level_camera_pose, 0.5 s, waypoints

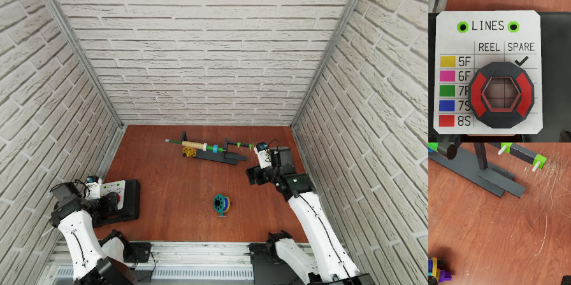R 181 647 381, -22 74 63, 95 0 33, 93. L -458 749 277, -11 87 48, 98 1 22, 93. Camera 881, 0 78 63, 100 0 0
R545662345478574563595500533093 L386687319489587548598501522093

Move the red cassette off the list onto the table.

L383693326488587549597500523093
